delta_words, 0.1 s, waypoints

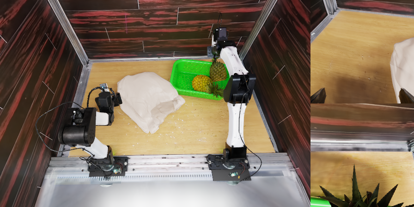R 350 717 806, 18 74 65, 98 -18 -6, 9. L -298 809 557, -21 45 87, 97 -1 24, 90. Camera 884, -2 85 52, 100 3 0

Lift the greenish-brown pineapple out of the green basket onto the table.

R left 1 up 8 near 1 tipaway 1 close 9 L right 0
